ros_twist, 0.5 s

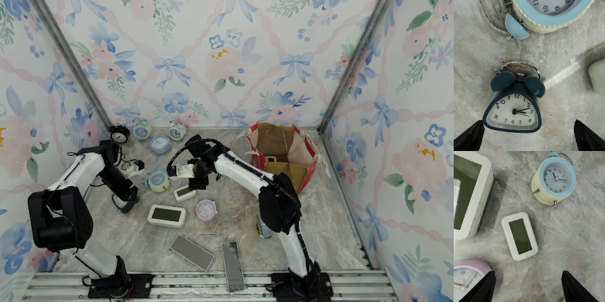R 346 89 123, 13 47 -87, 97 13 21, 70. L 309 348 92, 1 -4 -100, -61 -79 2, 91. Camera -115 -43 877, 63 -1 -78, -1 -100 1

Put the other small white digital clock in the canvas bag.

right_twist: {linear: {x: -0.005, y: 0.066, z: -0.068}, angular: {x: -0.08, y: -0.01, z: 0.32}}
right_gripper: {position: 0.070}
left_twist: {linear: {x: -0.001, y: 0.020, z: -0.008}, angular: {x: 0.05, y: 0.05, z: -0.08}}
left_gripper: {position: 0.092}
